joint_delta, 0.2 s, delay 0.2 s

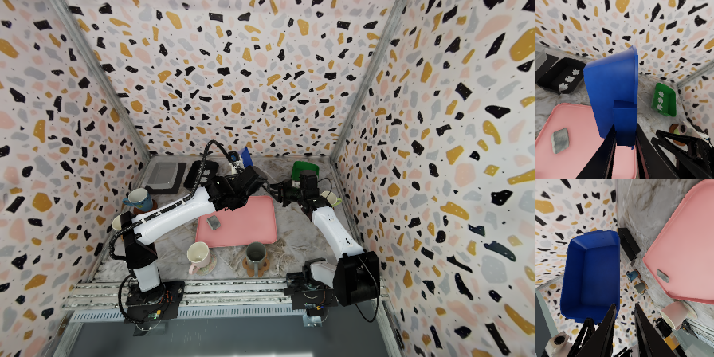R joints 8 65 46 -13 -41 92, 310 -151 235, 56 74 -38, -52 -5 -85, 25. L joints -64 106 110 -53 -45 -58, 310 -49 313, 85 -11 -51, 5 -96 28, 22. Camera -180 -62 891, 64 -9 -76, -8 -100 5

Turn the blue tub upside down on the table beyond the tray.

R499503505497501493501 L500500500500500500478
